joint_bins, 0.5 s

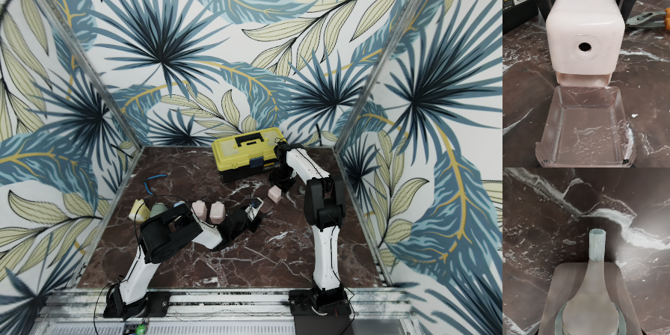R joints 11 129 110 -73 -6 56, 414 -199 61, -8 11 -99, -71 -70 -2, 53. L joints -54 129 55 52 -9 -3, 332 -116 19, 65 -66 -38, -71 -70 0, 47. Camera -42 -63 801, 62 -2 -78, -1 -100 1

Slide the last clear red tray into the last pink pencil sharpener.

128 128 128 128 128 128 34 126 136 144 120 117 123 10
